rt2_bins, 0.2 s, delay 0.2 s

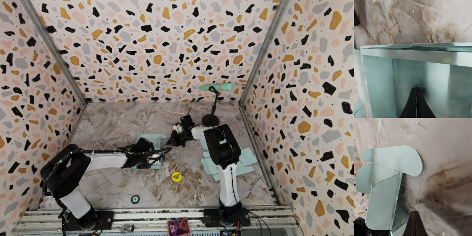R 384 -40 29, 9 74 -67, -4 -66 -75, 0. L 291 67 16, 44 -24 -87, -89 1 -45, 0. Camera -142 -67 858, 66 -3 -75, -2 -100 1

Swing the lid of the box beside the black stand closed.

0 128 128 128 128 128 128 254 128 128 128 129 128 127 255
